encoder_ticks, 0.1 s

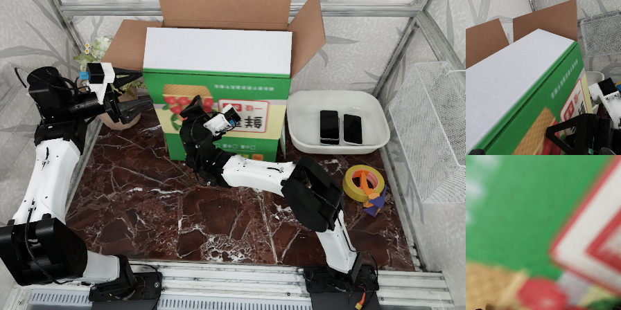R joints 56 118 87 30 62 60, 426 58 280, 99 -10 -1, -6 -52 -85, 83. L joints 9 81 77 5 76 17, 366 195 422, 39 -92 0, -88 -37 -30, 76. Camera -143 -19 878, 56 1 -83, -3 -100 -3
2684,3394,3043,2385,2749,2726,83,2149,2975,2922,2102,2915,2246,76

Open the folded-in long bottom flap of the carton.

2684,3394,3043,2385,2749,2726,82,2148,3030,2967,2182,2883,2030,75
